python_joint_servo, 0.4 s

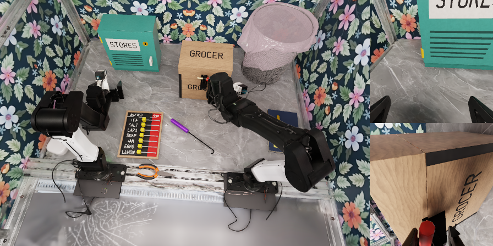R joints 36 73 44 -1 21 108, 348 -121 191, 86 20 -46, -47 0 -88, 34. L joints 3 93 16 64 -3 1, 381 335 97, 96 11 -25, 10 -99 -4, 94. Camera -197 -49 878, 46 3 -89, 7 -100 0
right.servo_j([0.635, 1.266, 0.770, -0.009, 0.359, 1.893])
right.gripper.move(0.034)
left.servo_j([0.057, 1.627, 0.274, 1.118, -0.058, 0.009])
left.gripper.move(0.094)

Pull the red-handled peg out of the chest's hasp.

right.servo_j([0.624, 1.269, 0.773, 0.029, 0.337, 1.871])
right.gripper.move(0.033)
